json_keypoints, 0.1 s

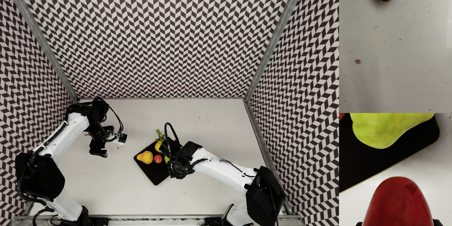R 201 -97 104, 19 5 -98, 23 -97 -1, 52. L 298 230 147, -2 -11 -99, -100 7 1, 91. Camera -112 -58 886, 64 0 -77, 0 -100 0
{"right": {"points": [178.2, -103.3, 221.5, 192.8, -62.0, 104.1, 209.1, -132.3, 103.6]}, "left": {"points": [299.9, 243.6, 266.7, 242.4, 234.6, 148.0, 353.0, 226.3, 146.9]}}

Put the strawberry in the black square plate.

{"right": {"points": [186.9, -69.4, 225.3, 211.6, -51.7, 108.1, 213.6, -83.0, 108.0]}, "left": {"points": [300.0, 243.6, 266.8, 242.2, 234.6, 148.1, 353.4, 226.3, 147.0]}}
